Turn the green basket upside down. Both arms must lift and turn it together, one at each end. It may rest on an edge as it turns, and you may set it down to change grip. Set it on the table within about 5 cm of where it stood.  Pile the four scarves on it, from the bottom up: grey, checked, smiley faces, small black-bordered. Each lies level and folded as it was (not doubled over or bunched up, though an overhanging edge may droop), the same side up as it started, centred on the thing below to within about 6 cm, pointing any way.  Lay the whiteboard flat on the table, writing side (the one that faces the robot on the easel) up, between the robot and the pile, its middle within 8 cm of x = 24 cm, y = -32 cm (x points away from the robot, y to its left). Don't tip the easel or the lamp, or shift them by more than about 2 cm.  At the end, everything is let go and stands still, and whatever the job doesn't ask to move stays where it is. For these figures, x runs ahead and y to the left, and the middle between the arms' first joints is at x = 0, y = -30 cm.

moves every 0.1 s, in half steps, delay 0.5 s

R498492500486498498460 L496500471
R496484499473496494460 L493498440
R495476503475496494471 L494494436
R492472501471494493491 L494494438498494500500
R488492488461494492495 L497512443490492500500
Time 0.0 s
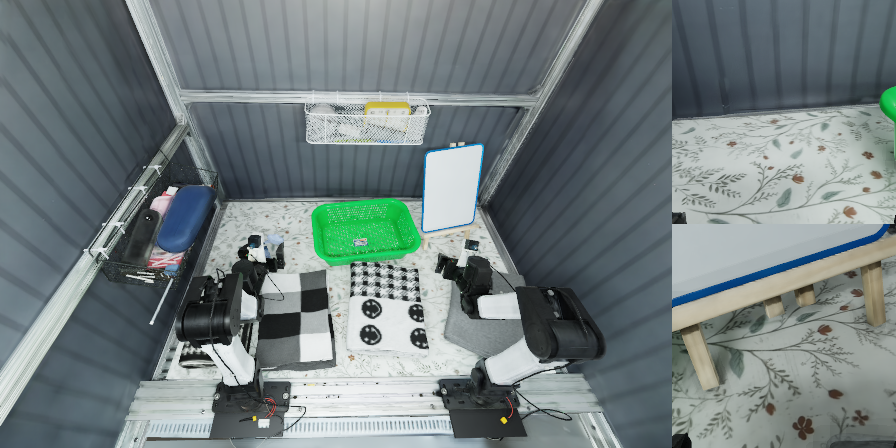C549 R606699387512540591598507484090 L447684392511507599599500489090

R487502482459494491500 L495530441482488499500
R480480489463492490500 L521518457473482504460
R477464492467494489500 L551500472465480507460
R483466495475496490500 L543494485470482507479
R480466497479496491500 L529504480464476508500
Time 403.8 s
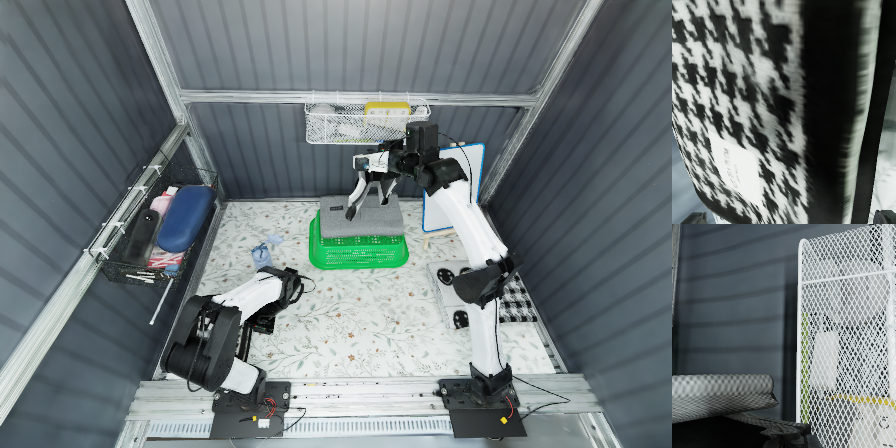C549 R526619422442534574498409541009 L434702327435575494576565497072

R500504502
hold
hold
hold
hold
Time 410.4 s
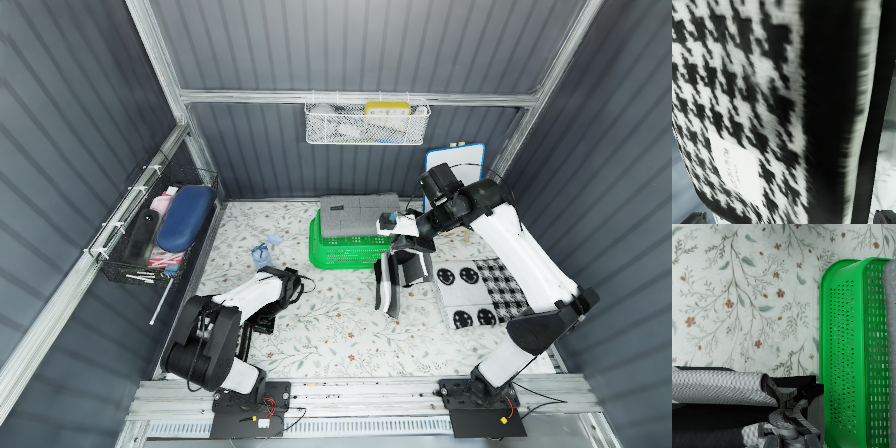C549 R540644358445583512495482598009 L434702327435575494576565497072

hold
hold
hold
hold
hold
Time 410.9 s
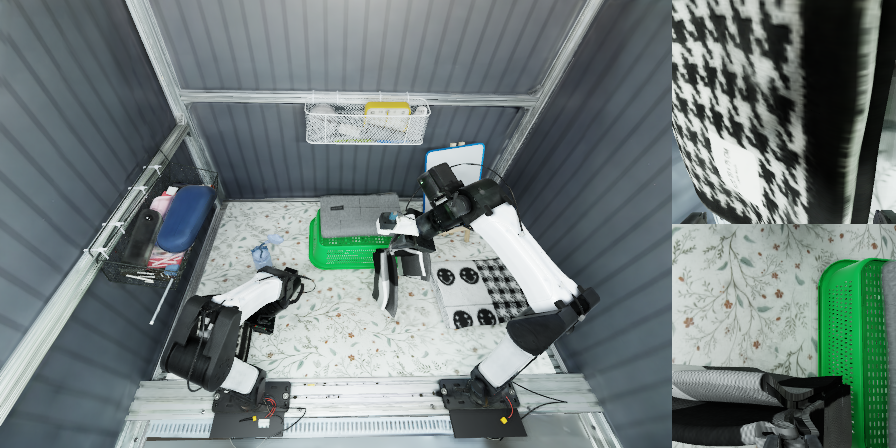C549 R540643359445582512495482598009 L434702327435575494576565497072

hold
hold
hold
hold
hold
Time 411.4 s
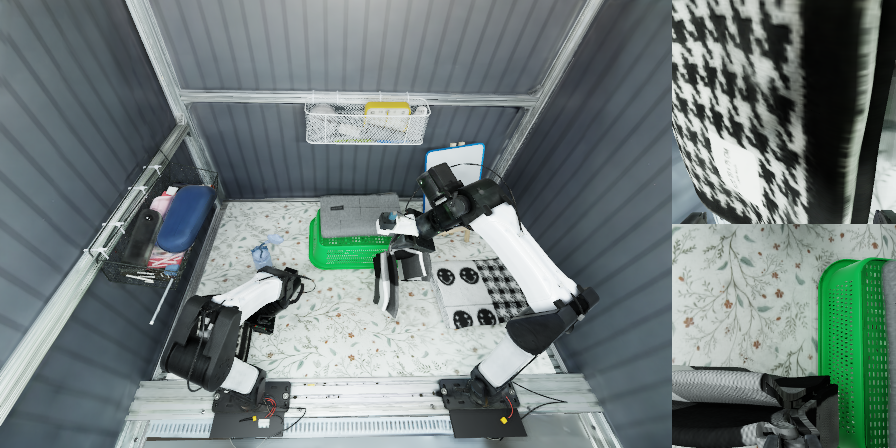C549 R540644359445583512495482598009 L434702327435575494576565497072

hold
hold
hold
hold
hold
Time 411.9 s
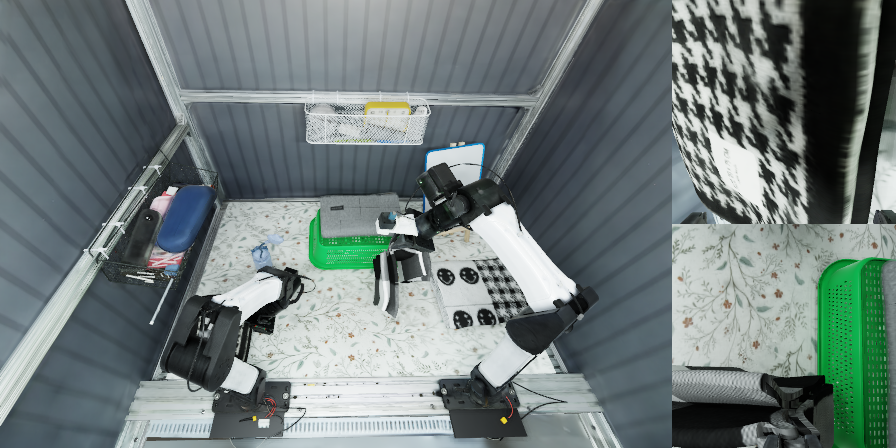C549 R539644359445583512495482598009 L434702327435575494576565497072

hold
hold
hold
hold
hold
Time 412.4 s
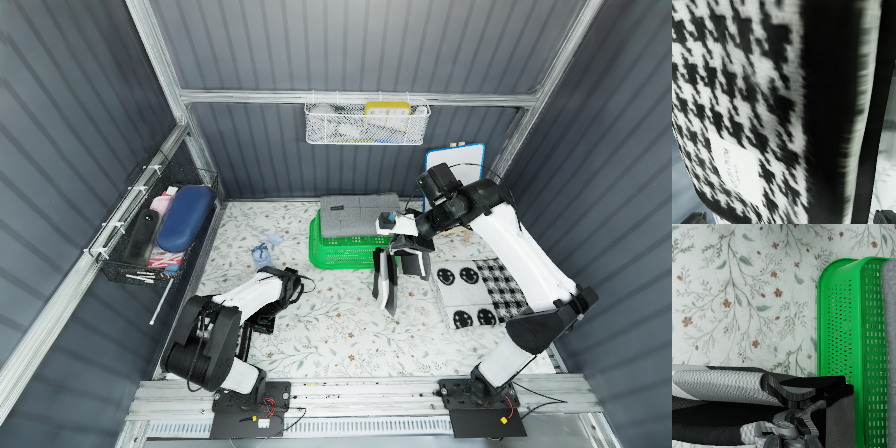C549 R540644359445583512495482598009 L434702327435575494576565497072

hold
hold
hold
hold
hold
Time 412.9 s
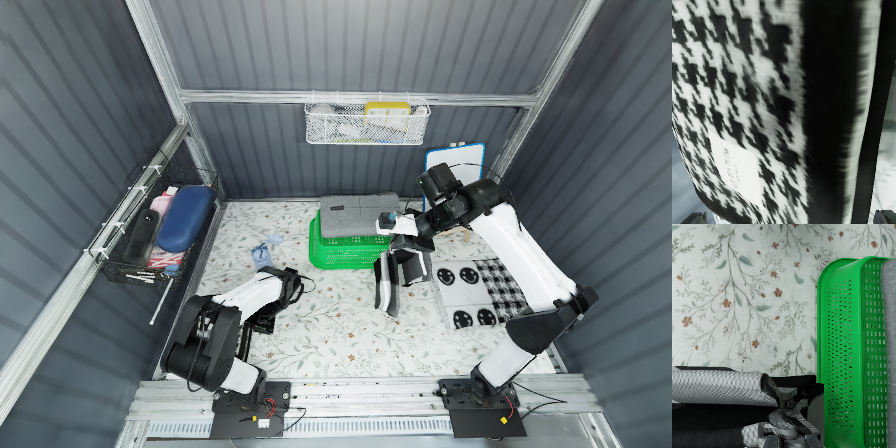C549 R540644359445583512495482598009 L434702327435575494576565497072

hold
hold
hold
hold
hold
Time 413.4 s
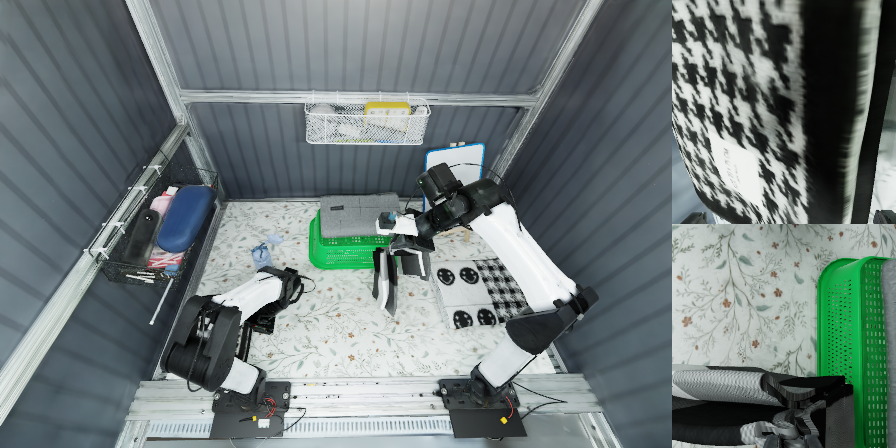C549 R540644359445583512495482598009 L434702327435575494576565497072

hold
hold
hold
hold
hold
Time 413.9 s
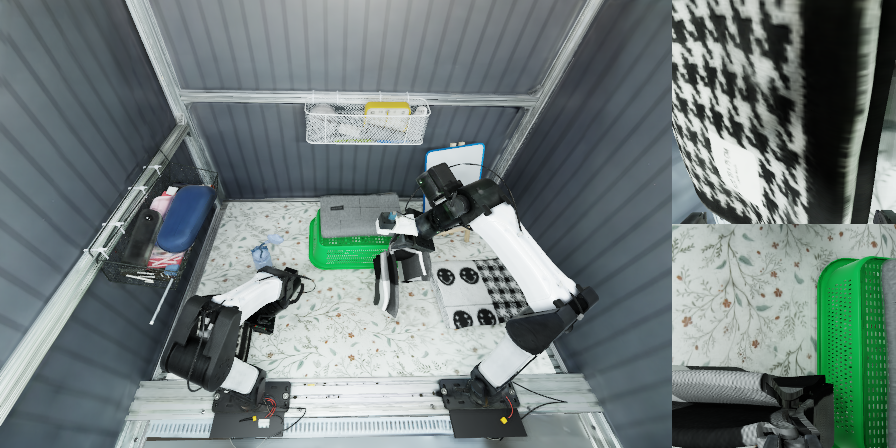C549 R540644359445583512495482598009 L434702327435575494576565497072

hold
hold
hold
hold
hold
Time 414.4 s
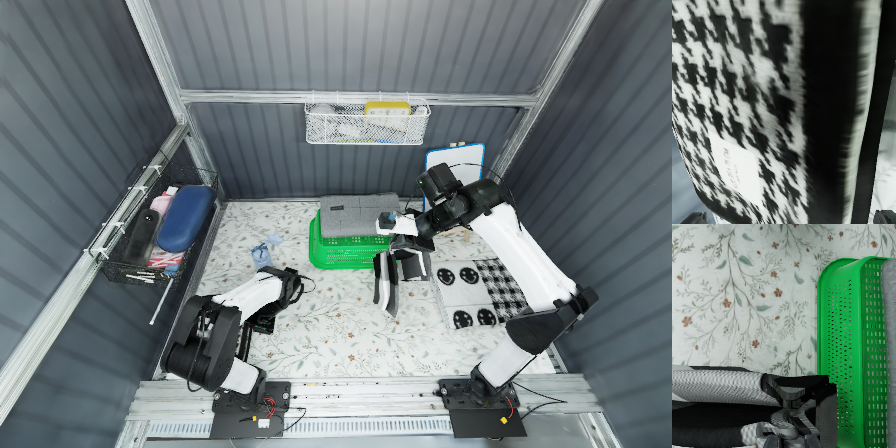C549 R540644359445583512495482598009 L434702327435575494576565497072

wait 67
R504500503500508500493
R505498505500516500493
R512498504500528500493
R518498499498538498493
R526498492498546498493
R526494490500548498493
R524496488500548498493
R524498492498550500493
R524502492496550501493
R524504490491550503493
R524502490489550504493
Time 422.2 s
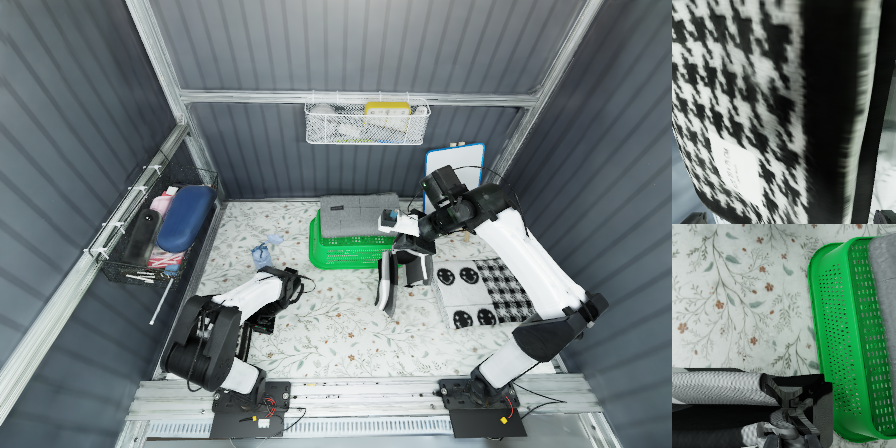C549 R542644358448583519511484598009 L434702327435575494576565497072

R522500491489548506493
R522500489487548506493
R522502489485548506493
R522502487485548508493
R525504486483546507493
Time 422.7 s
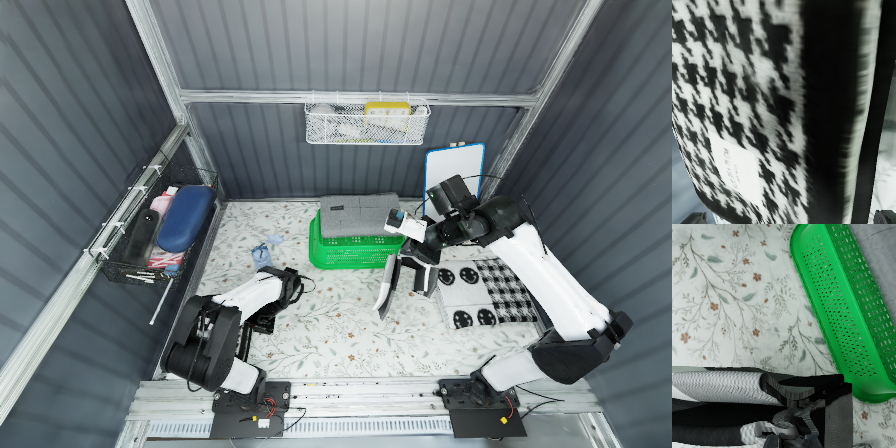C549 R546643354454584529538489592009 L434702327435575494576565497072

R523506483480542511493
R517504482477536517493
R517506484476534521493
R515506484474532522493
R516504486476532525493
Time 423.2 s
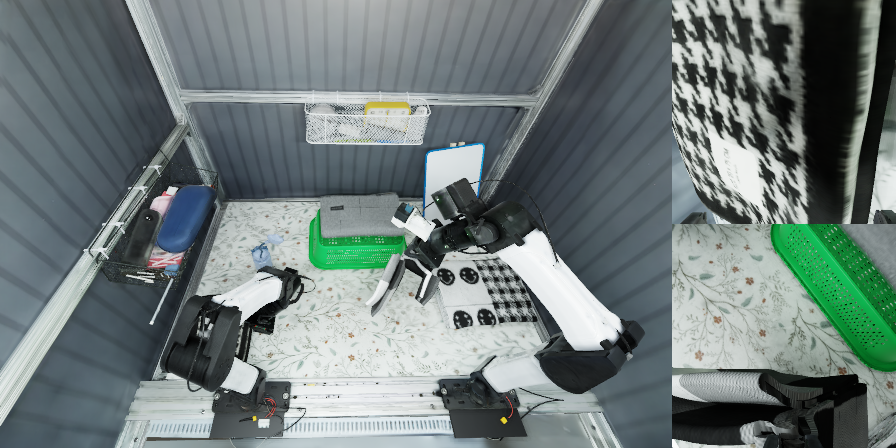C549 R549642352456584533560500580009 L434702327435575494576565497072

R514502488476530525493
R510502487478526527493
R506500491479520527493
R501500492479514527493
R496498497481508527493
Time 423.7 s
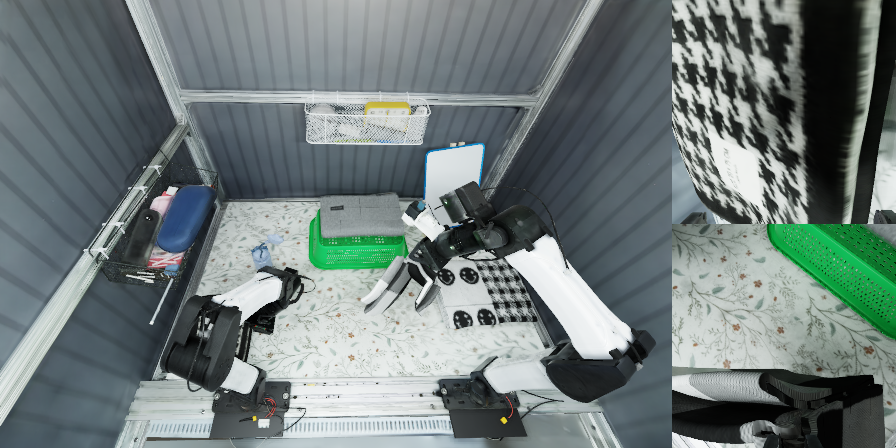C549 R551642349453583531572516567009 L434702327435575494576565497072

R492498499483504528493
R492498497485502528493
R492500497486502526493
R494498497486504526493
R496498499491504519493
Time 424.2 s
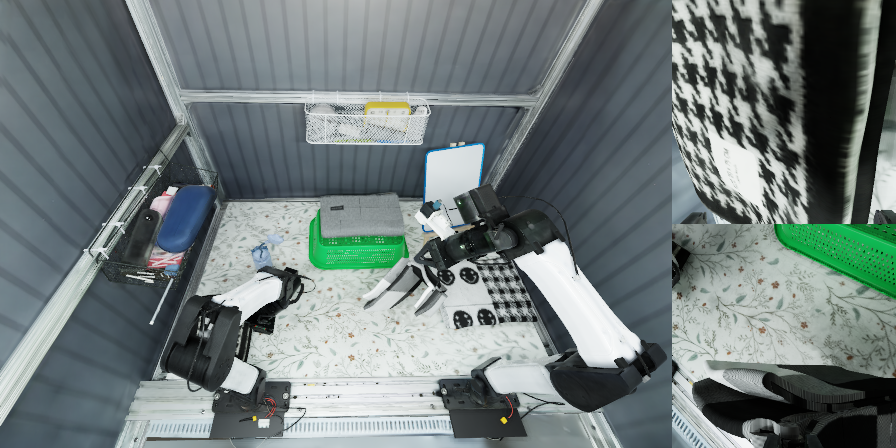C549 R553642347444579525576537553009 L434702327435575494576565497072

R500500500494504513493
R500500500496502510493
R500502500497502506493
hold
R496502497
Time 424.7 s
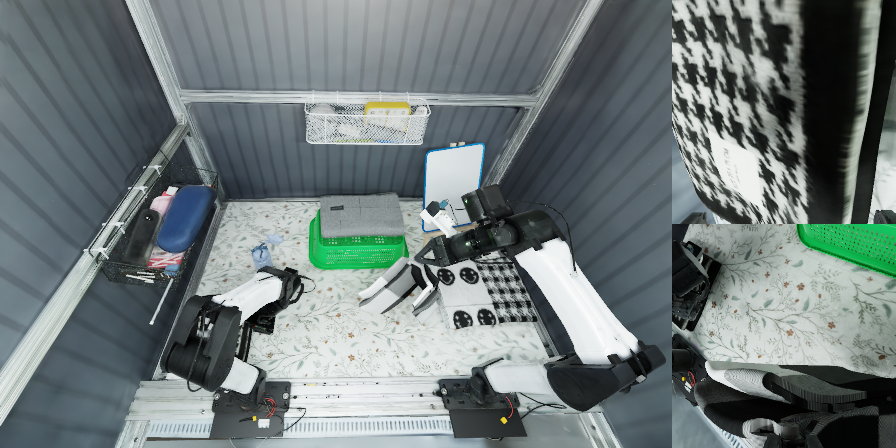C549 R553642348435573520572551547009 L434702327435575494576565497072

R496502497
R496502497
hold
hold
hold
